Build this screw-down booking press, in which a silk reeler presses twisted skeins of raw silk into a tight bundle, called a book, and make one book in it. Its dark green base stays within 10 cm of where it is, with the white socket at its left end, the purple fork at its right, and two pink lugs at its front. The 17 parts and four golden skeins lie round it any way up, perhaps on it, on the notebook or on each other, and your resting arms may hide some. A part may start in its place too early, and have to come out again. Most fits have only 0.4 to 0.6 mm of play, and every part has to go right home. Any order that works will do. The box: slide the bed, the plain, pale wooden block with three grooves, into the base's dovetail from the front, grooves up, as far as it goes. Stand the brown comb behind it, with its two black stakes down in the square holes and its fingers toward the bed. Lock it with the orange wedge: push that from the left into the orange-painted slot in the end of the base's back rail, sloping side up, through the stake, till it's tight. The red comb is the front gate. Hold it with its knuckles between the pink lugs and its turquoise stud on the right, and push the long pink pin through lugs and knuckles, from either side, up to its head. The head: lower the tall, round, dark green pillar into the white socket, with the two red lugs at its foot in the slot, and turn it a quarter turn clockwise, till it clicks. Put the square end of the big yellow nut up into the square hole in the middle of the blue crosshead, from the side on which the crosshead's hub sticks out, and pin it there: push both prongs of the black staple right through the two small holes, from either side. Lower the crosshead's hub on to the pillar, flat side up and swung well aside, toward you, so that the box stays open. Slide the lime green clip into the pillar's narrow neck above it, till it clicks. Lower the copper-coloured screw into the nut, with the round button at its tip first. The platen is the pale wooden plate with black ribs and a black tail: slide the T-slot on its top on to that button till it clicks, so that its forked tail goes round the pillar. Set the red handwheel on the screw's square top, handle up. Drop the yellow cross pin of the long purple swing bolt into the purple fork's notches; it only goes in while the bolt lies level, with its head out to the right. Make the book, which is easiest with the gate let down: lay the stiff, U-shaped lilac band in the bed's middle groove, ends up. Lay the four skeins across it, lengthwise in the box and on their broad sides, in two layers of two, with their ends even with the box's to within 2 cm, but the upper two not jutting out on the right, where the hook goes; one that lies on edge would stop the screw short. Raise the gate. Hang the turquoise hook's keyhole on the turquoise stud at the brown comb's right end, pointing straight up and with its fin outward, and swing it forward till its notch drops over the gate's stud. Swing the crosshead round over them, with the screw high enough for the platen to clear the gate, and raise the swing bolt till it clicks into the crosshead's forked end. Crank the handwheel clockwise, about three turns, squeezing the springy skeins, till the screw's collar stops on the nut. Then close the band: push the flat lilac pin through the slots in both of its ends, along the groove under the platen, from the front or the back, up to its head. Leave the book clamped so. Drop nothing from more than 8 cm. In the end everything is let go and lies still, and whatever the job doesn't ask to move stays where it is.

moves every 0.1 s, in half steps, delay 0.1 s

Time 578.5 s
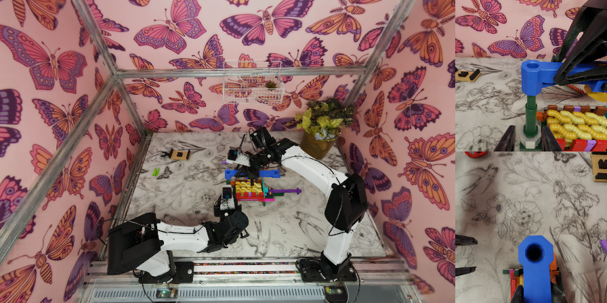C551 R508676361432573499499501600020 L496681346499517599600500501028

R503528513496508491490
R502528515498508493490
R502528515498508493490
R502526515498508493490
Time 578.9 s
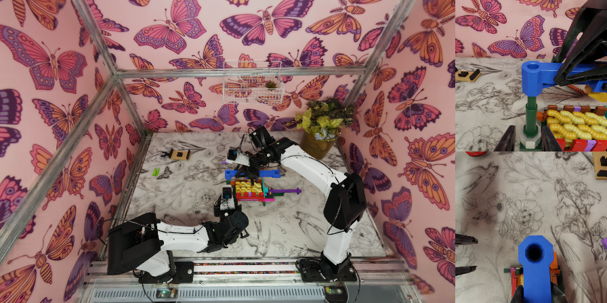C551 R508677361433574498499502600020 L496681346499517599600500501028

R503518513499506496490
R501510511
R502502509
R500502508
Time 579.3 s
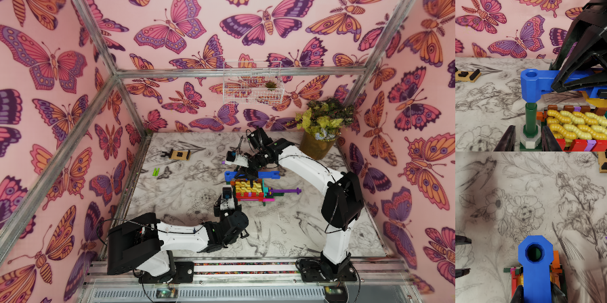C551 R508679361435576497500504600020 L496681346499517599600500501028

R500500508
R500500506
R500500506
R500500506
R500500506
R500500506
R500500506
R500500506
R500500506
R499500506
R501500504
R501502502
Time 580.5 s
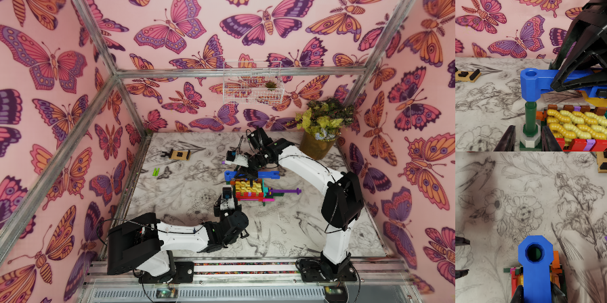C551 R508679362434576498501504600020 L496681346499517599600500501028

R501500502
R500506502
R500510500
R500516500
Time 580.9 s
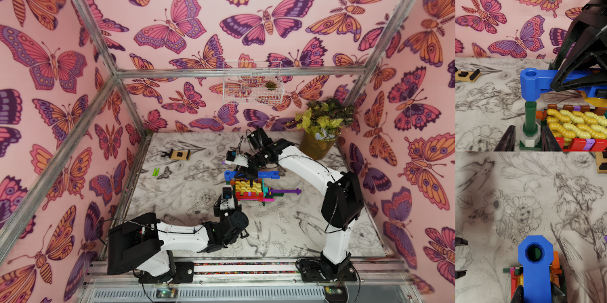C551 R508680362434575498501503600020 L496681346499517599600500501028

R500518500
R500518500
R500518500
R500520500
